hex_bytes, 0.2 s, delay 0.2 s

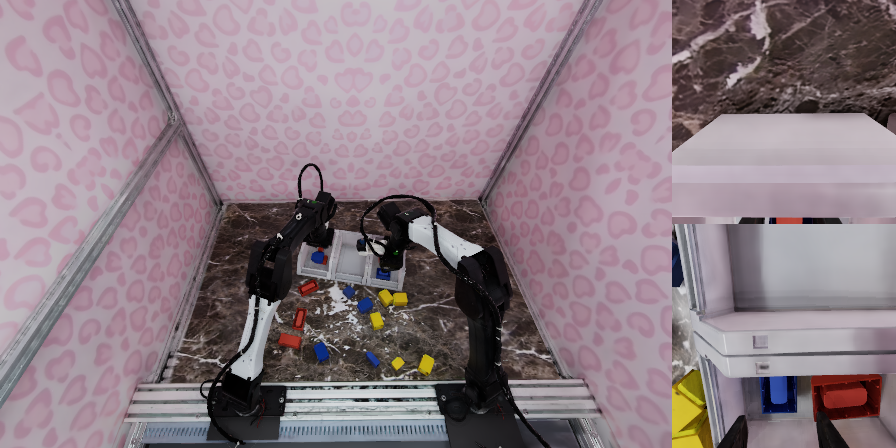R 154 814 495, -17 98 3, 17 0 98, 43. L -68 848 598, 3 99 17, 98 0 -18, 28. Camera 889, -1 77 64, 100 1 0

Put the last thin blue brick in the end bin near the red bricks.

75F7C17288077FC7FE8276C08476A27D5810933AE4
